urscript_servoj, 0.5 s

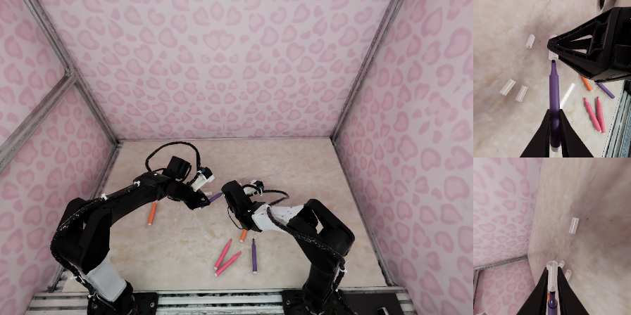R joints 43 101 50 16 23 94, 380 -36 98, 81 24 -53, -45 -32 -83, 15. L joints -26 100 67 -32 30 14, 322 55 102, 11 -61 -78, -75 -57 34, 14. Camera -114 -58 881, 64 0 -77, -2 -100 -1
servoj([0.7588, 1.7576, 0.8754, 0.2784, 0.3948, 1.6493]) # right
rq_move(215) # right
servoj([-0.4483, 1.7406, 1.1686, -0.5574, 0.5264, 0.2469]) # left
rq_move(216) # left

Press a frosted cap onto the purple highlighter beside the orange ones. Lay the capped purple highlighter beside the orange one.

servoj([0.8320, 1.7639, 0.8972, 0.2497, 0.4333, 1.6829]) # right
rq_move(230) # right
servoj([-0.4493, 1.7414, 1.1706, -0.5474, 0.5275, 0.2462]) # left
rq_move(231) # left
